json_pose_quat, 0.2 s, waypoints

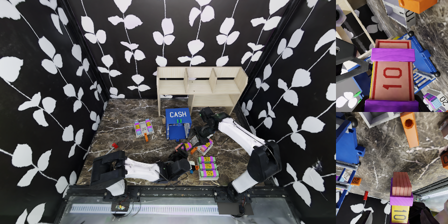R 253 -89 148, -9 55 -83, -93 -35 -13, 61. L 215 -20 134, 90 -28 -32, -13 54 -83, 51. Camera -134 55 883, 64 0 -77, 1 -100 1
{"right": {"position": [0.253, -0.089, 0.148], "rotation": [0.211, -0.798, 0.528, 0.197], "gripper": 0.061}, "left": {"position": [0.215, -0.020, 0.134], "rotation": [0.449, -0.307, 0.753, -0.370], "gripper": 0.051}}

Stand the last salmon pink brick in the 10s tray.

{"right": {"position": [0.250, -0.080, 0.133], "rotation": [0.218, -0.795, 0.527, 0.208]}, "left": {"rotation": [0.449, -0.307, 0.753, -0.371], "gripper": 0.035}}
